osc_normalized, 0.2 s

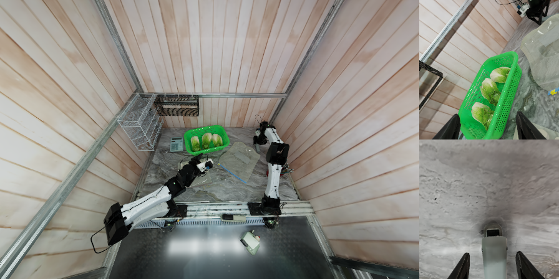R 513 -387 33, 17 -2 -98, -8 -100 0, 52. L 249 87 243, 85 -49 -17, -45 -54 -71, 59. Camera -128 64 886, 63 -2 -77, -2 -100 0

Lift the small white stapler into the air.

[0.001, 0.000, -0.039, 0.000, 0.000, 0.000, -0.12, 0.000, 0.000, -0.003, 0.003, 0.004, 0.000, -0.29]
